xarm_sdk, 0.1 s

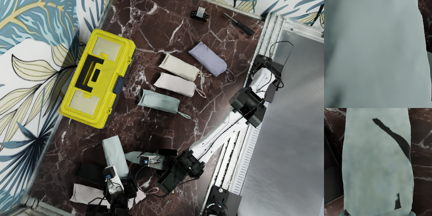R 290 187 41, 47 17 -86, 24 -97 -6, 53. L 399 285 92, 30 -49 -82, -78 -62 8, 64. Camera 312 72 909, 4 -11 -99, -94 -35 0
right.set_servo_cartesian([290.2, 187.2, 40.9, -176.3, -30.0, 12.1])
right.set_gripper_position(474)
left.set_servo_cartesian([399.0, 285.1, 92.4, 174.2, -34.3, -48.5])
left.set_gripper_position(580)

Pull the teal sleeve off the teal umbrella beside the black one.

right.set_servo_cartesian([299.7, 183.2, 18.3, -181.1, -33.1, 8.5])
right.set_gripper_position(159)
left.set_servo_cartesian([439.8, 274.1, 93.0, 178.6, -37.1, -37.0])
left.set_gripper_position(214)
